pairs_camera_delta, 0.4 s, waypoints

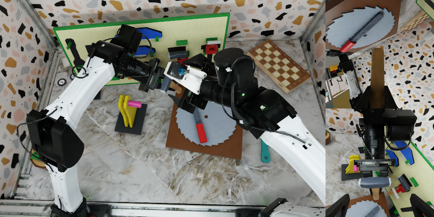R 45 -76 624, -65 -28 70, 40 -92 0, 92. L 29 -70 729, 87 34 36, 36 -93 3, 19. Camera 860, -6 -44 -90

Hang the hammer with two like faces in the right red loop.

R: position x=-5 y=+5 z=+3 rotation rx=-0.4 ry=-0.4 rz=-2.1 | L: position x=+2 y=+0 z=-19 rotation rx=-1.2 ry=+4.7 rz=-0.5 grip=-19
